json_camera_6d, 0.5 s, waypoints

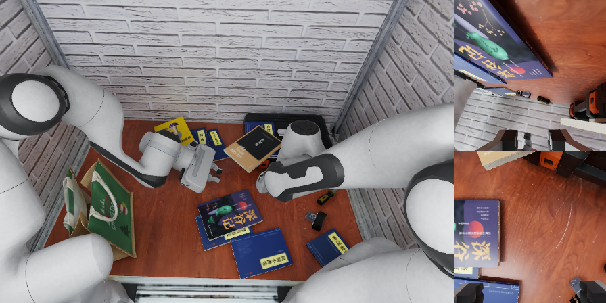R 186 118 853, -2 63 77, 92 -28 26, 77. L -33 85 919, 89 43 17, 16 -63 76, 24. Camera 891, 3 -63 -78
{"right": {"position": [0.186, 0.118, 0.853], "rotation": [-0.383, -0.720, 0.578, 0.924, -0.282, 0.260], "gripper": 0.077}, "left": {"position": [-0.033, 0.085, 0.919], "rotation": [-0.430, 0.648, 0.628, 0.158, -0.631, 0.760], "gripper": 0.024}}

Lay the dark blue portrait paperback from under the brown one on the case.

{"right": {"position": [0.186, 0.118, 0.855], "rotation": [-0.384, -0.721, 0.578, 0.923, -0.282, 0.261], "gripper": 0.078}, "left": {"position": [-0.046, 0.125, 0.930], "rotation": [-0.177, -0.158, 0.972, 0.720, -0.693, 0.018], "gripper": 0.025}}
